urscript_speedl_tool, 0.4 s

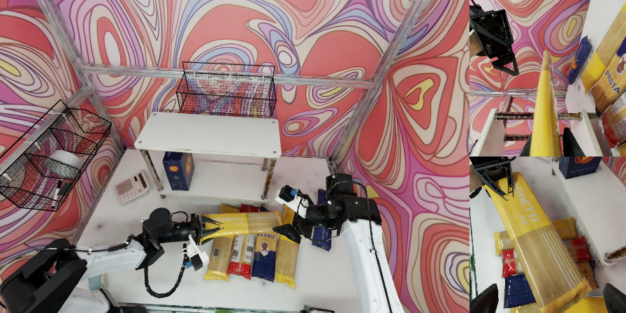R 152 591 304, -70 64 31, 39 -1 92, 93. L -34 663 297, 99 6 13, -5 100 -7, 21. Camera 861, 2 74 68, 100 -2 0

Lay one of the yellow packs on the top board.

speedl(in_tool([-0.020, 0.013, -0.024, -0.11, 0.05, 0.10]), a=5) # right
rq_move(0) # right
speedl(in_tool([0.000, -0.001, 0.000, 0.00, 0.00, 0.00]), a=5) # left
rq_move(255) # left
